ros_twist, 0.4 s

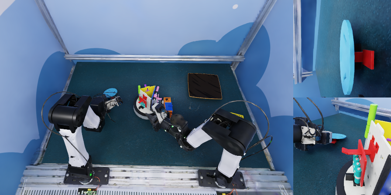R 286 22 115, 66 73 -17, 74 -67 0, 30. L 425 291 42, 92 8 -38, -35 -22 -91, 28. Camera -123 27 847, 57 2 -82, 2 -100 0

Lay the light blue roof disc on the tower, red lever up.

right_twist: {linear: {x: 0.000, y: 0.000, z: 0.000}, angular: {x: 0.00, y: 0.00, z: 0.00}}
right_gripper: {position: 0.030}
left_twist: {linear: {x: 0.023, y: 0.000, z: -0.007}, angular: {x: 0.00, y: 0.00, z: -0.01}}
left_gripper: {position: 0.028}
